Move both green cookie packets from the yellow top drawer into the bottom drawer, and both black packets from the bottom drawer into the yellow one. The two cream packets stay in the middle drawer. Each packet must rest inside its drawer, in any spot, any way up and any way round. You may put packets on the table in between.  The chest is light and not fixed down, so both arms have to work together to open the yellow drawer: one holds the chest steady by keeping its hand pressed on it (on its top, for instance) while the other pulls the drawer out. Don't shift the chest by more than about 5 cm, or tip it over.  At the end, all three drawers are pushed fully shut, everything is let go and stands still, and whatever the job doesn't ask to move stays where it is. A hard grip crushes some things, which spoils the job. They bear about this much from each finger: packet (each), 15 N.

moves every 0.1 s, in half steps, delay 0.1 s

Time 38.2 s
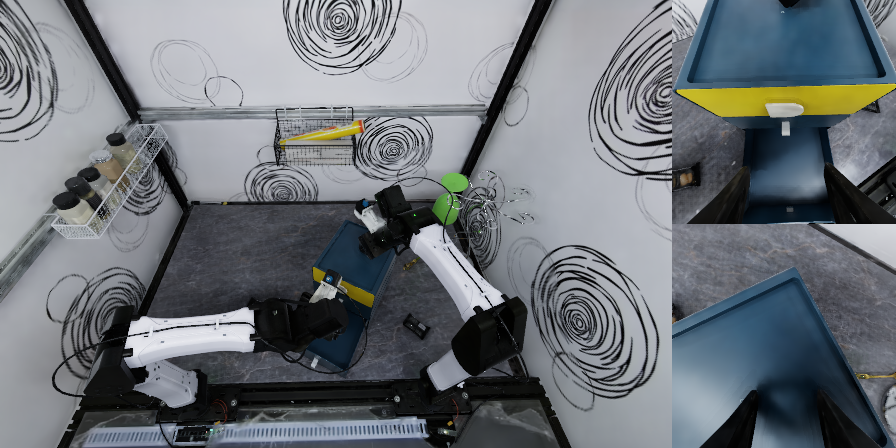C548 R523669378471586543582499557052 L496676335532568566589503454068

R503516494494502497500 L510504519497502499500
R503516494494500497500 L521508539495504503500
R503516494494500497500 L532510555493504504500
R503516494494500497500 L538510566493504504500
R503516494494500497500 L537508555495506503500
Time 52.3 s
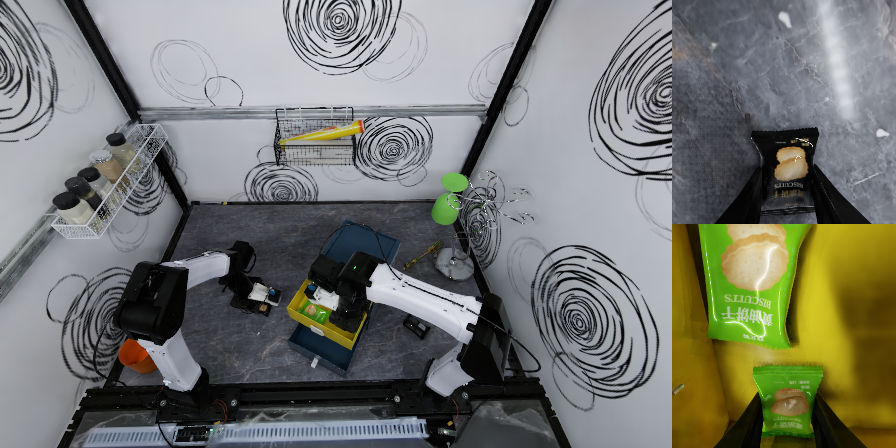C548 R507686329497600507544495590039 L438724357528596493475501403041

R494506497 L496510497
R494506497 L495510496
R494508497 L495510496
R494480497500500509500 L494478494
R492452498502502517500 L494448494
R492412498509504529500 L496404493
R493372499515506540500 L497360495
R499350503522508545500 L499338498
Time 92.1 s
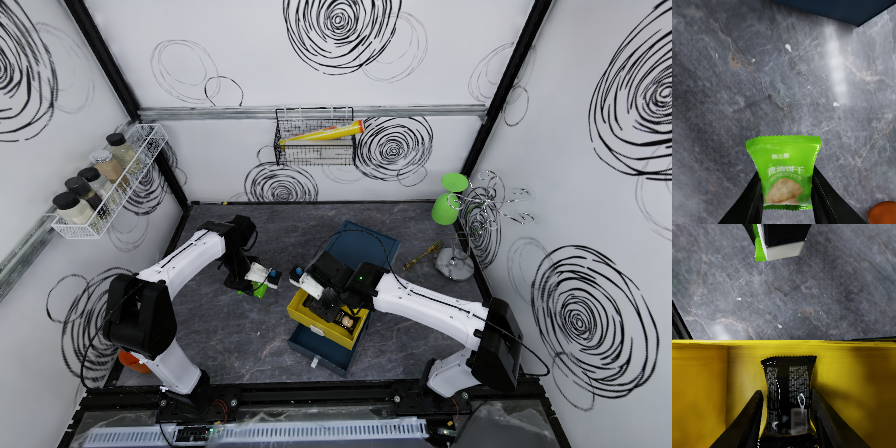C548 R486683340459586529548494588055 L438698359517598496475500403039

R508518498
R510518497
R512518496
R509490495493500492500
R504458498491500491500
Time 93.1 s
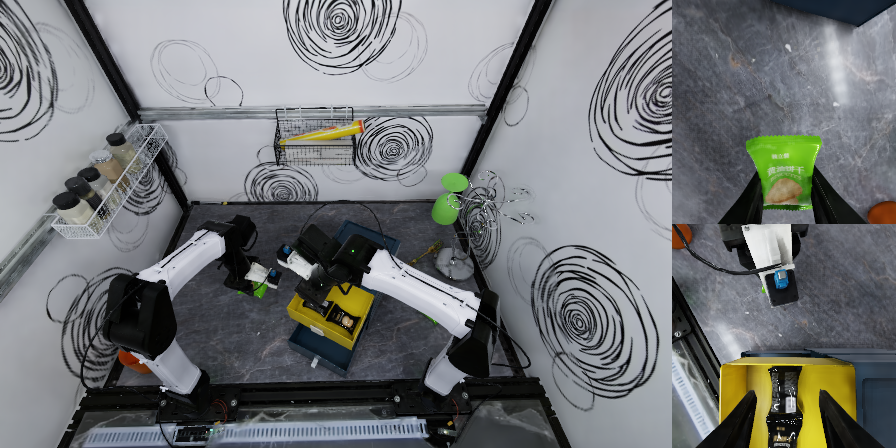C548 R481663343462589525548495588056 L438698359517598496475500403039

R536496474480500479500
R533514473484500484500
R522510481488500491500
R511504487491500496500
R508502489492500498500
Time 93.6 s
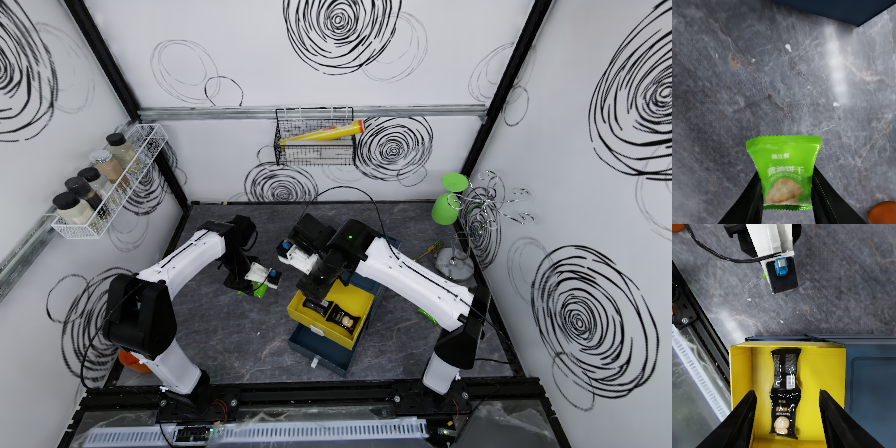C548 R485663341470593520548497588056 L438698359517598496475500403039

R505500493
R503498496
R500496500
R498496501
hold
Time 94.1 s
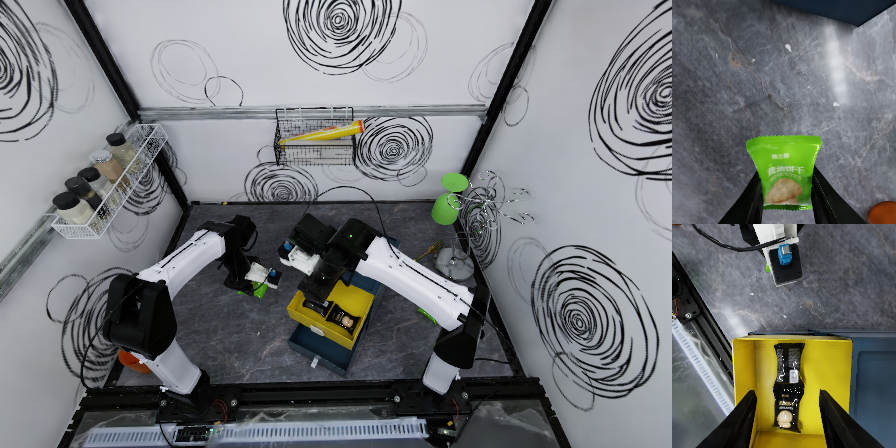C548 R486663340470594517548499588056 L438698359517598496475500403039

hold
hold
hold
R494500472506500499500
R489500442512498496500
R490500439514498497500
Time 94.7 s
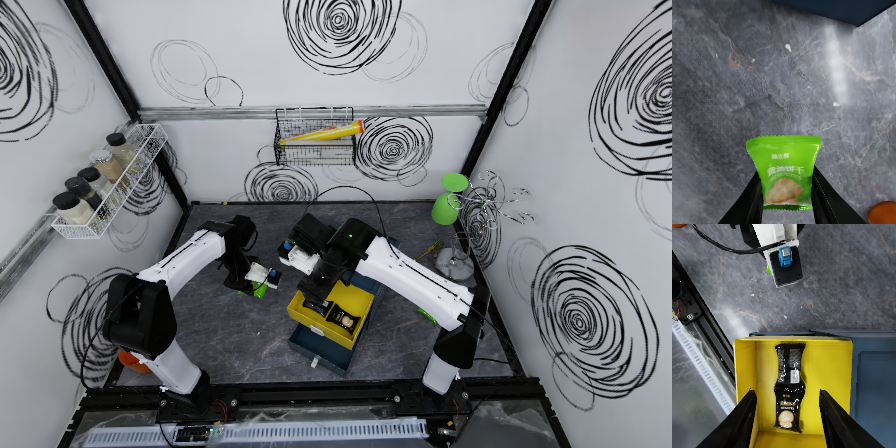C548 R484663337471594517547499588056 L438698359517598496475500403039

R495494432517500498500
R498488437522506499500
R497488431524508498500
R498492446521508498500
R501496452521510498500
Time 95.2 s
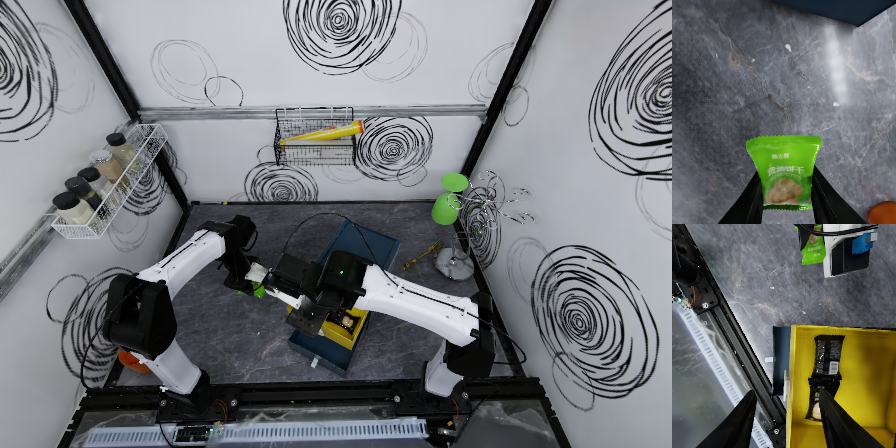C548 R480663318472593522542491590056 L438698359517598496475500403039

R506498451523512497500
R504498436525510496500
R506500449520508496500
R511530478519510494500
R511560499521512493500
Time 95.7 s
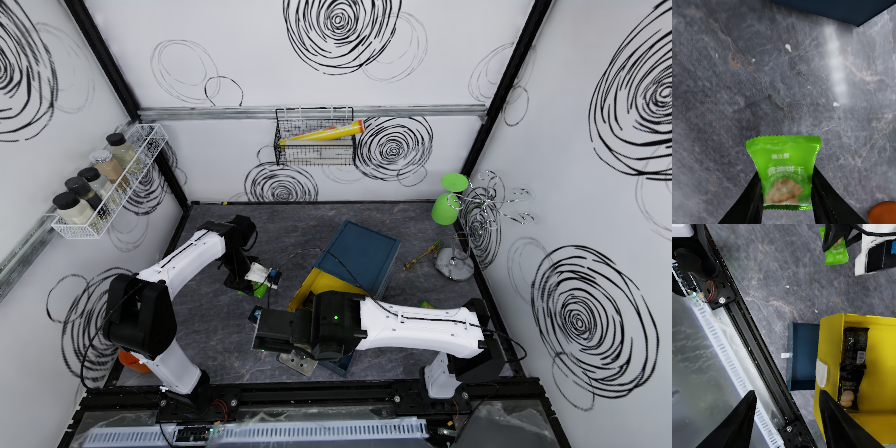C548 R478663306473591530542483589056 L438698359517598496475500403039

R509582500523508492500
R507578508520504498500
R503566523517504507500
R504546532516504512500
R508516544514504513500
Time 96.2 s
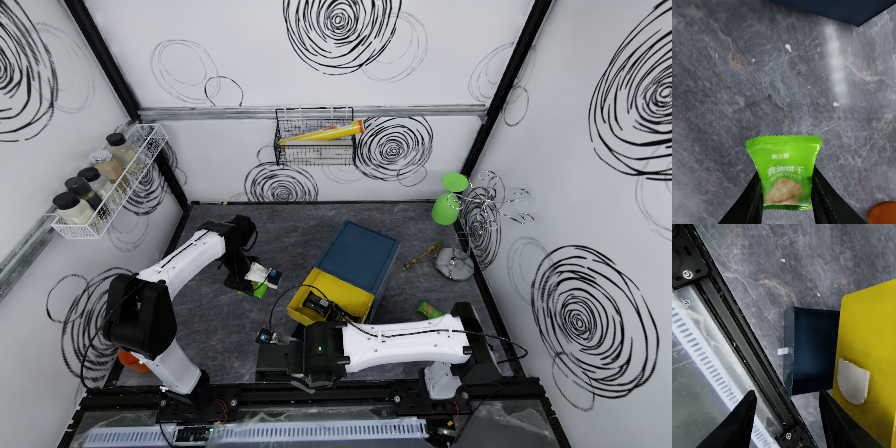C548 R482682306483591537542473586056 L438698359517598496475500403039

R511494553512502514500
R523482572512500509500
R536482583512496505500
R530486559511494503500
R534490559509492500500
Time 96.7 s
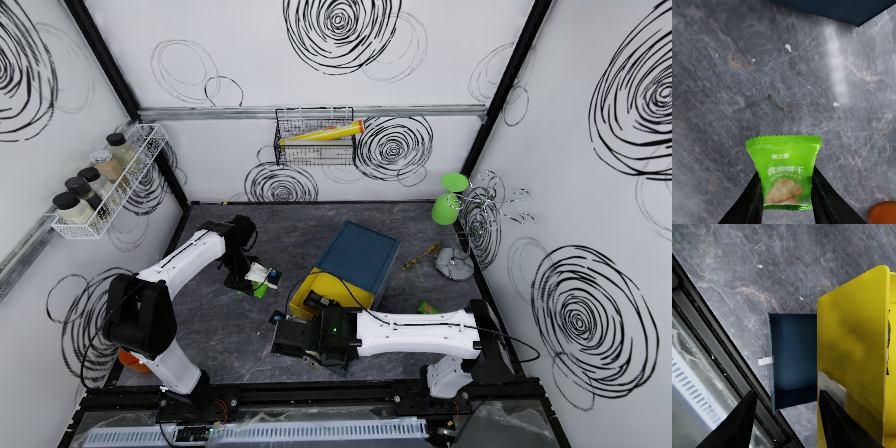C548 R486681318479589540549474583056 L438698359517598496475500403039

R535494561506490499500
R531496549506492499500
R536492558506492499500
R536492558506490499500
R528494548504490500500
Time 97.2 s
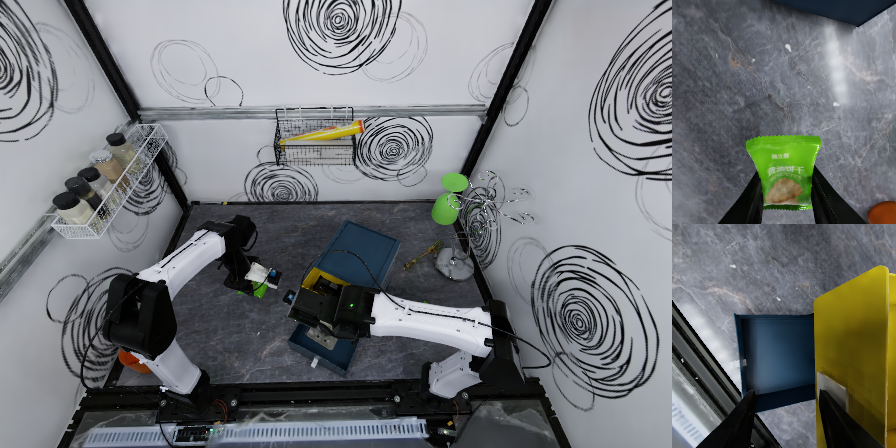C548 R493680331479589540549474583056 L438698359517598496475500403039

R530494552506492499500
R527496547506488499500
R526498543504488500500
R525496539504490500500
R518498529504490500500
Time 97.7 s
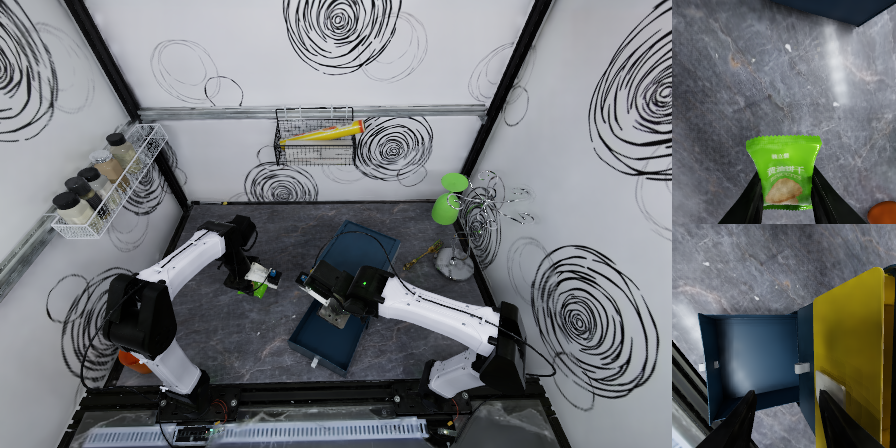C548 R498680340479589540548474584056 L438698359517598496475500403039

R515498524505490502500
R511498517507492501500
R510498515509496500500
R506498485510498497500
R500498457510500497500
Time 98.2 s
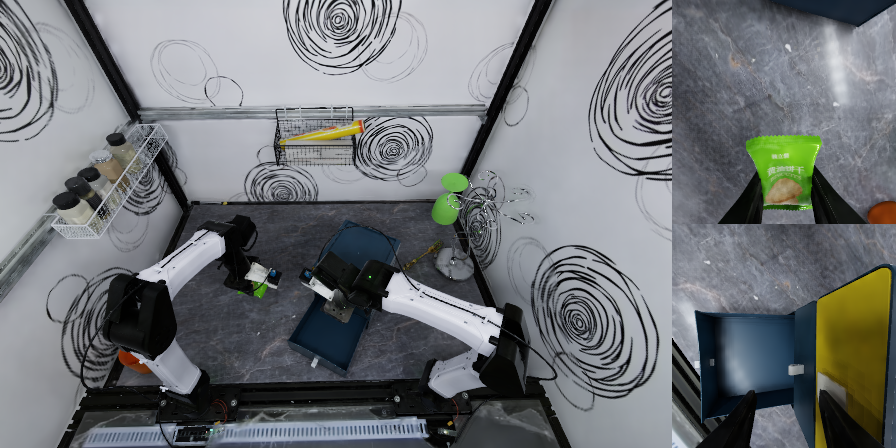C548 R499680341477590537545476586056 L438698359517598496475500403039

R511500433508502498500 L518500490500504500500
R526504418504506498500 L534500479502506499500
R545508423501512497500 L548500472502506499500
R569512442497516495500 L559496466505506497500
R586518458494518494500 L563492470507504496500
